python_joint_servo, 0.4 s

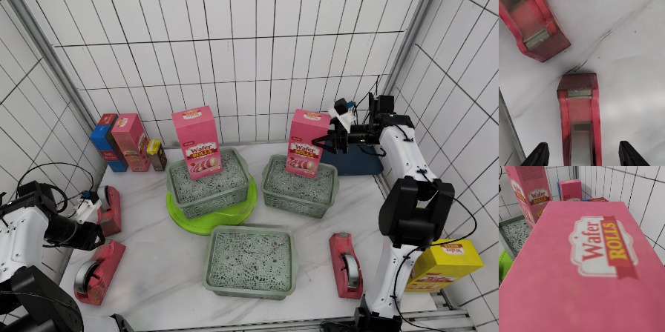R joints -12 118 114 -54 -71 -55, 484 -246 280, 36 89 -28, 92 -38 -3, 61. L joints 31 82 68 -65 9 43, 255 425 140, 23 -6 -97, -22 -97 1, 57. Camera -94 -15 818, 66 -2 -75, -6 -100 -2
right.servo_j([-0.216, 2.064, 1.992, -0.935, -1.235, -0.966])
right.gripper.move(0.061)
left.servo_j([0.543, 1.439, 1.192, -1.143, 0.165, 0.747])
left.gripper.move(0.057)

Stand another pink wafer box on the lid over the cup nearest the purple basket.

right.servo_j([-0.219, 2.056, 1.914, -0.902, -1.242, -1.001])
right.gripper.move(0.050)
left.gripper.move(0.056)
